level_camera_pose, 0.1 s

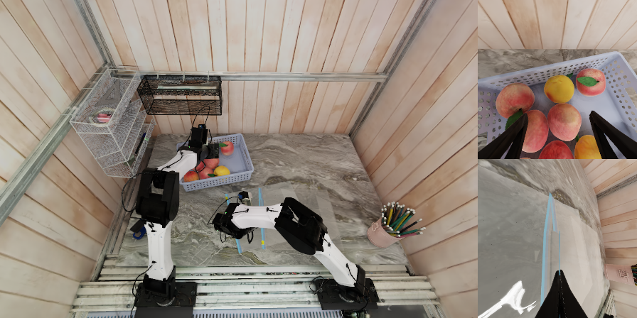R 109 840 397, 58 55 60, 70 -72 -2, 1. L -145 766 680, 7 69 72, 100 -7 -3, 89. Camera 882, 1 77 63, 100 -1 0
R527710349558555560570428498001 L464691420507569572600493497089

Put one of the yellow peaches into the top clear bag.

R527710349558555560570428498000 L464692420506570571600494497089
